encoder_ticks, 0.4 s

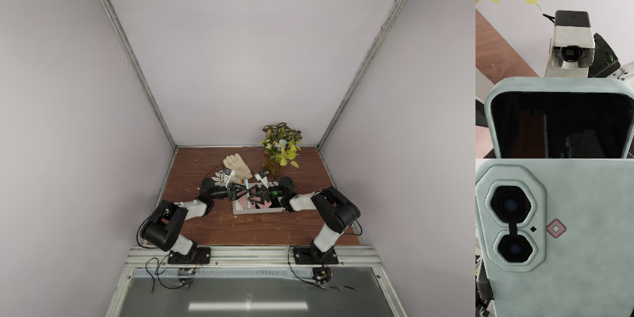R joints 29 99 34 66 -68 46, 234 13 185, -14 99 -1, 69 9 -72, 94. L joints -25 86 28 58 58 -46, 258 33 203, 14 -99 -2, -68 -11 73, 74. Camera -132 59 893, 65 1 -76, 0 -100 -1
2381,3180,2437,2795,1270,2572,94,1767,3029,2364,2704,2705,1519,74

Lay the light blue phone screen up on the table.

2314,3075,2461,2434,1234,2358,94,1853,2861,2360,2355,2754,1662,56
